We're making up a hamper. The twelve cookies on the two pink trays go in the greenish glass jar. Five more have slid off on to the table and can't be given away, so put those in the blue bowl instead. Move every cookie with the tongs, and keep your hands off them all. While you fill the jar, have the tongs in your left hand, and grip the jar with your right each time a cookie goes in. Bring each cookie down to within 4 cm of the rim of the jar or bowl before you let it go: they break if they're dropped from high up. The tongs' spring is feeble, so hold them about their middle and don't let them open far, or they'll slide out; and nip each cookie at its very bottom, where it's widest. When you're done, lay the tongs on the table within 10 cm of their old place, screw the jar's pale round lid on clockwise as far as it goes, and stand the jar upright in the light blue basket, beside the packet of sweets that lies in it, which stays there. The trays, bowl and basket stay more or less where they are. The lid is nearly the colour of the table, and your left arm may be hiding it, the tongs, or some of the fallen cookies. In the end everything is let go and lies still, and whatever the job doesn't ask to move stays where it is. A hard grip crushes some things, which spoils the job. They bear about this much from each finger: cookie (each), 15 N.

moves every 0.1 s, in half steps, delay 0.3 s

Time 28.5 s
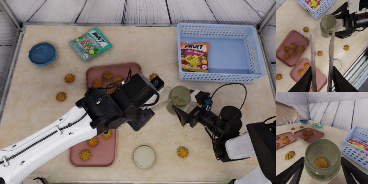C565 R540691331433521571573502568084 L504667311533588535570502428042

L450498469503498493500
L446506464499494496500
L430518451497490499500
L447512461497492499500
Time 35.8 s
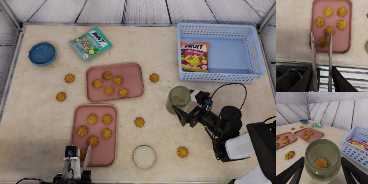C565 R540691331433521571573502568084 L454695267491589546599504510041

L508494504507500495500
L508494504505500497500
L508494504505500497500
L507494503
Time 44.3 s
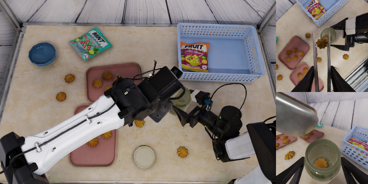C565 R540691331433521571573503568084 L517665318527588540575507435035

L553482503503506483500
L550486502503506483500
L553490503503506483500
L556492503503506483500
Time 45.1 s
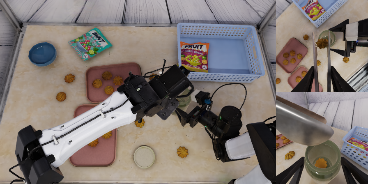C565 R540691331433521571573503568084 L522668320525589539575507434035

L547480502505506482500
L546482500505506482500
L546482500505506482500
L542482501503506483500
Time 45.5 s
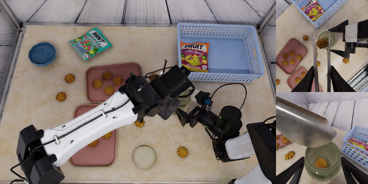C565 R540691331433521571573503568084 L522668321526588539575507434035

L533486502501504487500
L519488504502502492500
L511488505
L503492501
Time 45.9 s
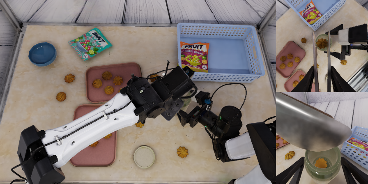C565 R540691331433521571573503568084 L526668320531587539574505432035

L500494500
L499496498
L497496499
hold
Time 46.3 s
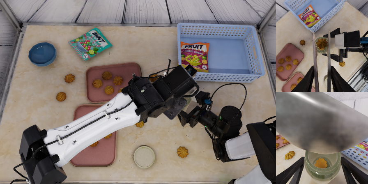C565 R540691331433521571573503568084 L528667321533585540573503432035

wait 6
L497498499500500500514
L499498498500500500505
hold
L497498499500500500495
hold
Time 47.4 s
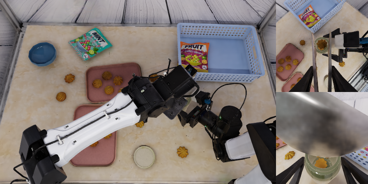C565 R540691331433521571573503568084 L528667321534585540573503432042

hold
hold
L483480500
L468462500
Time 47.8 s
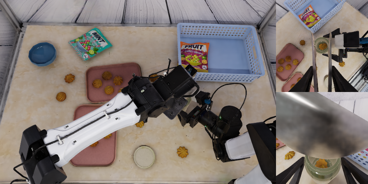C565 R540691331433521571573503568084 L528667321534585540573503432041

L443462491
L424464481
L405478478
L429498485
L439514481
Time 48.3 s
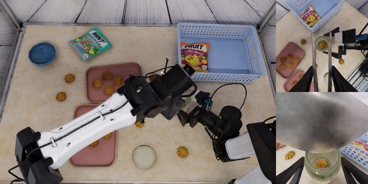C565 R540691331433521571573503568084 L525663319534585539573503432041

L441528475
L426534463
L443518476
L448512480
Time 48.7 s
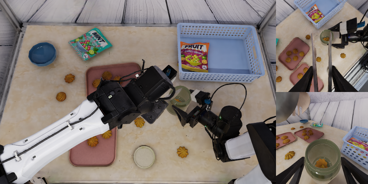C565 R540691331433521571573503568084 L512660315534585540574503432041

L445520480
L429536471
L445528480
L447526483500504500500
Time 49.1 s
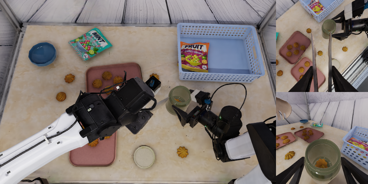C565 R540691331433521571573503568084 L503662309534585540573503432041

L443528481500506500500
L426542473498508501500
L444534478498508501500
L447532478498508501500
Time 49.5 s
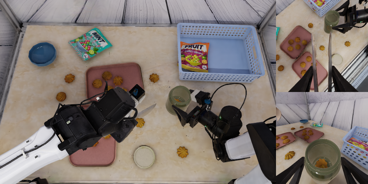C565 R540691331433521571573503568084 L492665304534585540574503432041

L445536477497510502500
L426548470496510505500
L443540476498510504500
L445542472496512505500
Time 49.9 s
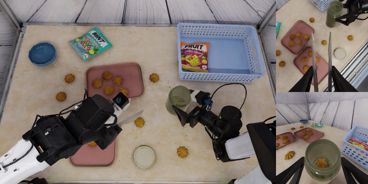C565 R540691331433521571573503568084 L481668300535585540573503431041

L443550469493512505500
L427558465492512506500
L444548468493512505500
L447550466493514505500
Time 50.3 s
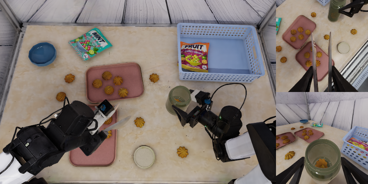C565 R540691331433521571573503568084 L471672297536584540571503430041

L446556464493516505500
L434564460492514506500
L451554463491516504500
L465552466489518502500
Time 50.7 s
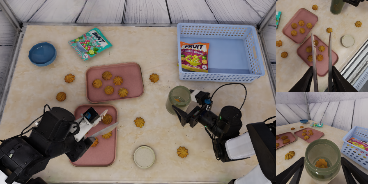C565 R540691331433521571573503568084 L461677294535584540571504429041

L476550468491518501500
L476554468491516501500
L480548470490516500500
L486540476492514498500
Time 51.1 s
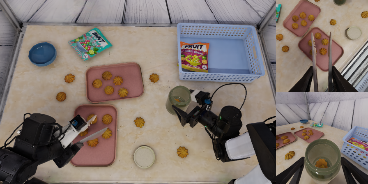C565 R540691331433521571573503568084 L451682291534585540570506429041

L493536478492514498500
L499534477492512496500
L501534480492510496500
L501534480492508496500
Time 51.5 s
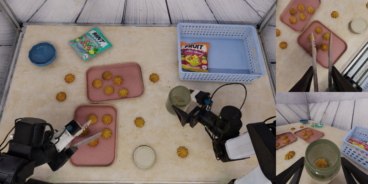C565 R540691331433521571573503568084 L447687289533586539569506428041

L502536482491508497500
L501532484492508496500
L504526488494506495500
L507520488494506495500
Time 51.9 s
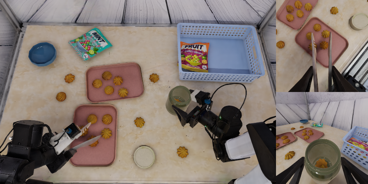C565 R540691331433521571573503568084 L445690288534586538566507426041

L510516490494506495500
L509516492494506495500
L509516492494506495500
L509516492494506495500
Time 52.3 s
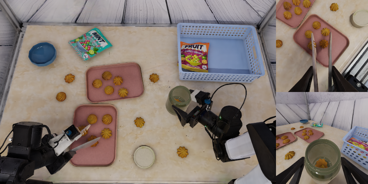C565 R540691331433521571573503568084 L444692287534587537566506425041

L507514493494504495500
L504508495
L503504498
hold
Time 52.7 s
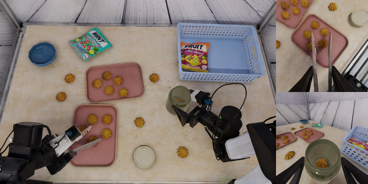C565 R540691331433521571573503568084 L445693286535587535564505424041

hold
hold
hold
hold
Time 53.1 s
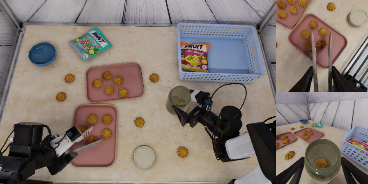C565 R540691331433521571573503568084 L445694286537586534564503423041

L502510503
L505520507
L505520507
L503518505
L502512506
L500514507
